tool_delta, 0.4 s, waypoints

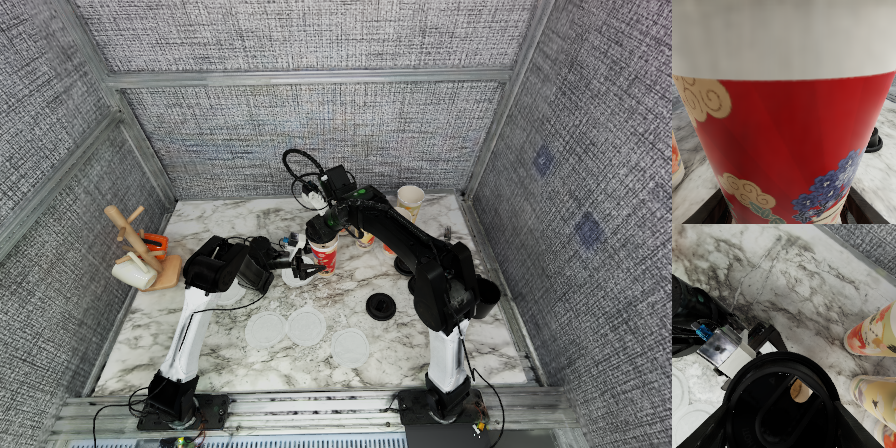R -51 661 575, -41 81 42, 72 1 70, 69. L -58 804 574, 100 -3 4, 4 1 -100, 70. Camera 874, -1 75 66, 100 2 0

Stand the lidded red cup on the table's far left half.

R488501514498493502496 L500500500500500500499
